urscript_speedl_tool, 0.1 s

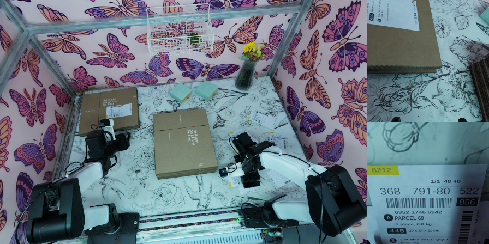R 238 853 260, 0 100 0, -16 0 99, 94. L -291 789 425, 20 56 80, 94 -35 1, 49. Camera 876, -2 85 53, 100 3 0

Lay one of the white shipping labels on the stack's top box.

speedl(in_tool([0.000, 0.000, 0.008, 0.00, 0.00, 0.00]), a=5) # right
rq_move(0) # right
speedl(in_tool([0.000, 0.000, 0.000, 0.00, 0.00, 0.00]), a=5) # left
rq_move(126) # left
